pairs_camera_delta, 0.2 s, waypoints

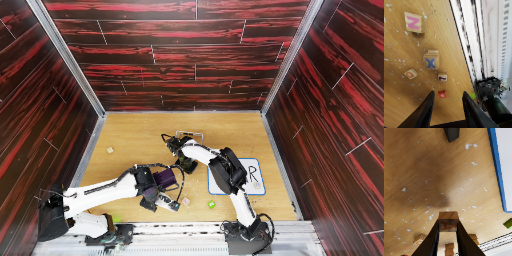R -23 234 917, 6 66 75, 84 37 -39, 28. L -159 324 752, -2 62 78, -37 72 -58, 47. Camera 908, 0 -61 -79

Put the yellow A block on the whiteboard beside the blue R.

R: position x=+26 y=-9 z=-15 rotation rx=+2.0 ry=-12.0 rz=-10.8 grip=-13 | L: position x=+0 y=+0 z=+0 rotation rx=+0.0 ry=-0.1 rz=+0.0 grip=+1
